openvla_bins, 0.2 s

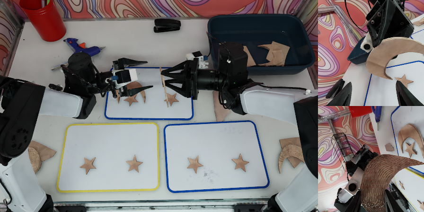R 22 -79 667, -96 -7 26, 14 68 71, 36. L -40 -92 703, 96 -22 20, 20 97 9, 67. Camera 718, -1 -45 -89

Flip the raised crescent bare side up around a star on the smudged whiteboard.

125 129 129 126 124 132 67 130 128 128 131 133 127 176
